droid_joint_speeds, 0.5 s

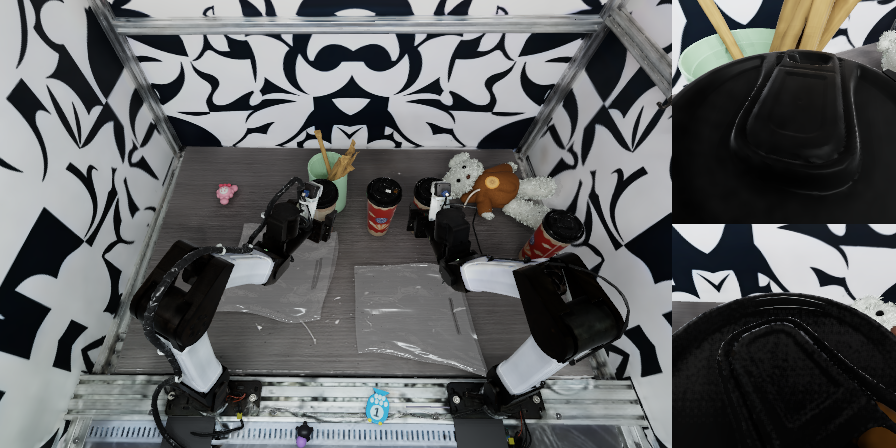R joints 19 98 38 39 16 5, 441 -196 114, 94 4 -34, 5 -100 1, 77. L joints -26 103 45 40 1 1, 433 86 113, 83 -44 -34, -47 -89 0, 78. Camera -87 41 854, 54 0 -84, 1 -100 0

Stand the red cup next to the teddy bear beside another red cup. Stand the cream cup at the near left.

[0.02, -0.32, -0.01, -0.31, 0.02, 0.01, 0.14, 0.00, -0.30, -0.04, -0.26, 0.00, 0.00, 0.15]
